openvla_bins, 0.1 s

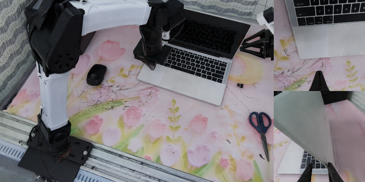R 357 -150 761, -86 0 51, 36 -69 63, 31. L 53 -81 764, 8 50 86, 89 36 -29, 0. Camera 699, -3 -52 -85

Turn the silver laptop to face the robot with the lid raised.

130 140 130 124 128 129 84 139 129 131 128 129 129 0
